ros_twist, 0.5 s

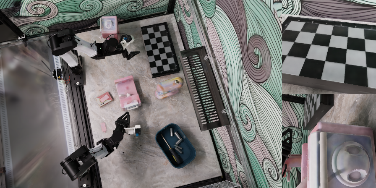R 292 -34 101, 49 82 -30, 3 -36 -93, 27. L 385 382 122, 91 24 -34, 26 -97 2, 93. Camera 343 -236 1417, 3 23 -97, 99 -13 0

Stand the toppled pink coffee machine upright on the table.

right_twist: {linear: {x: 0.024, y: 0.037, z: -0.013}, angular: {x: -0.01, y: 0.00, z: 0.02}}
right_gripper: {position: 0.027}
left_twist: {linear: {x: 0.000, y: 0.000, z: 0.000}, angular: {x: 0.00, y: 0.00, z: 0.00}}
left_gripper: {position: 0.093}
